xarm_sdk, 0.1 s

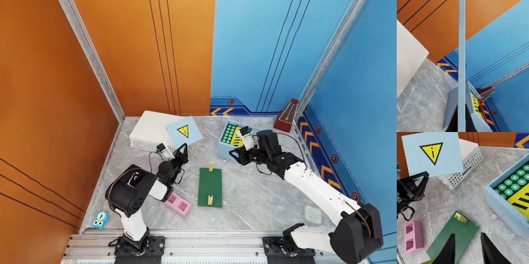R 327 -95 221, 53 61 -59, 55 -77 -30, 34. L 393 132 174, 94 -34 8, -26 -51 82, 4. Camera -127 61 900, 64 0 -77, 0 -100 0
right.set_servo_cartesian([326.7, -94.7, 220.9, -152.7, -48.5, 14.5])
right.set_gripper_position(307)
left.set_servo_cartesian([392.6, 131.7, 174.4, 84.6, -34.7, 73.0])
left.set_gripper_position(36)

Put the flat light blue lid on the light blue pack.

right.set_servo_cartesian([303.3, -72.6, 246.9, -146.1, -58.3, 24.2])
right.set_gripper_position(316)
left.set_servo_cartesian([359.9, 129.9, 210.9, 78.2, -46.0, 67.2])
left.set_gripper_position(0)
